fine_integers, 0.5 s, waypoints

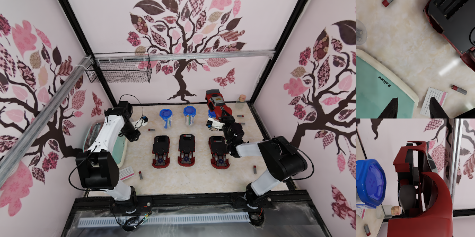R 426 -221 217, 100 1 3, -3 -8 100, 36. L 310 304 181, 18 0 -98, -70 -70 -13, 39. Camera -150 49 860, 65 0 -76, -3 -100 -3
42612,-22124,21723,12407,11573,12934,3613,30972,30382,18126,-28261,11837,-2565,3943

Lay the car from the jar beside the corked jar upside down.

37153,-31369,19479,18106,7219,18217,0,30947,30361,18138,-28267,11842,-2572,3884
